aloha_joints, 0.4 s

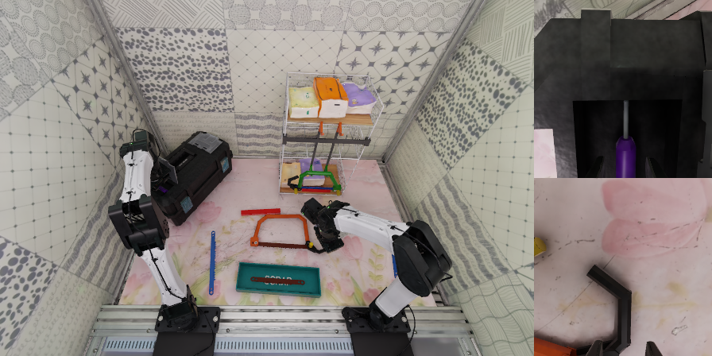R joints 37 96 61 -59 15 106, 238 -179 68, 10 -24 -97, -94 -35 -1, 31. L joints 18 118 117 -73 -10 -41, 421 476 183, 19 23 -96, 87 -49 5, 30. Camera -119 62 894, 63 -1 -78, 0 -100 1
[0.319, 2.067, 2.041, -1.281, -0.172, -0.711, 0.32, 0.640, 1.672, 1.072, -1.029, 0.260, 1.849, 0.33]

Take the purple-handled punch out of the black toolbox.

[0.321, 2.073, 2.022, -1.268, -0.159, -0.703, 0.32, 0.640, 1.672, 1.072, -1.029, 0.260, 1.849, 0.34]
